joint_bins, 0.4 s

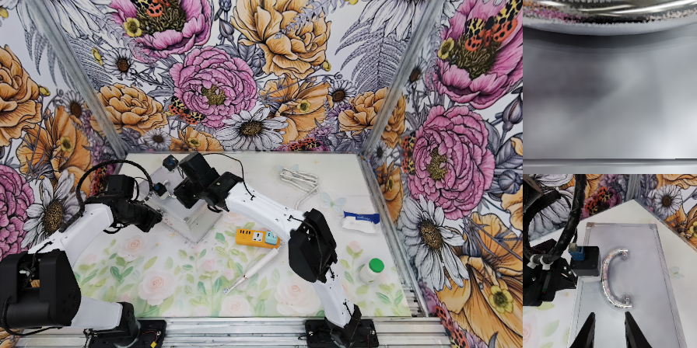R joints 52 121 113 -30 -4 -3, 353 176 232, 43 67 -61, 84 -54 0, 28. L joints 4 83 55 -40 16 35, 324 280 104, 38 -26 -89, -56 -83 0, 9. Camera -130 -69 868, 65 -1 -76, 0 -100 1

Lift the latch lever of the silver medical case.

128 128 128 128 128 128 77 128 128 129 128 126 126 70
